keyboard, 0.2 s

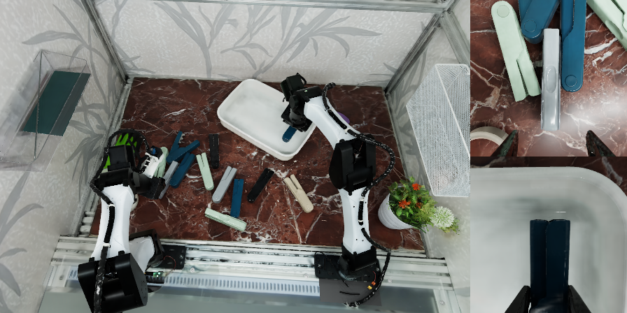R 234 870 609, 14 94 31, 82 7 -57, 30. L -255 854 361, 16 91 39, 93 0 -37, 60. Camera 950, 1 88 47, 100 -1 0

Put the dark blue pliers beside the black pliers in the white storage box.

R> d1 f15 k1 x11 L> x1
